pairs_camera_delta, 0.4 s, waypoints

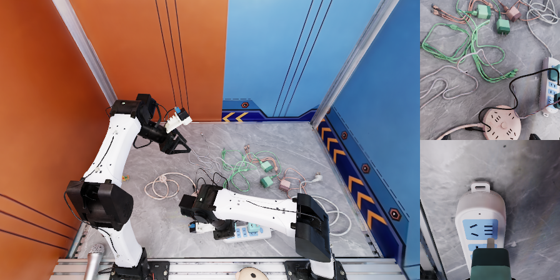R 65 311 651, 32 59 74, -10 -76 65, 25. L -90 20 656, 75 38 55, 34 49 -80, 57. Camera 793, 0 -65 -76

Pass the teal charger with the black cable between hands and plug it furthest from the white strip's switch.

R: position x=+3 y=+0 z=-2 rotation rx=-0.3 ry=+0.6 rz=-0.6 grip=-25 | L: position x=+2 y=+3 z=-3 rotation rx=-1.9 ry=+0.8 rz=-0.4 grip=-1
